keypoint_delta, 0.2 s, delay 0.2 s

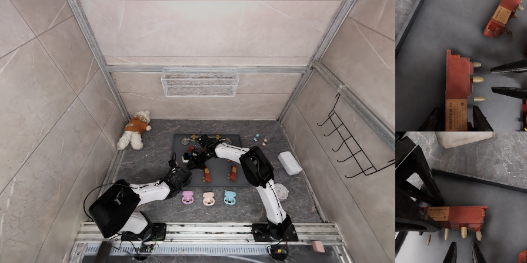R -44 854 442, -73 64 -23, -28 2 96, 17. L -80 868 387, 9 78 62, 90 -33 28, 36. Camera 902, 1 77 64, 100 -1 0

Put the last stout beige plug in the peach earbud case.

R485512494501500495499500504 L500500500487505496513495504
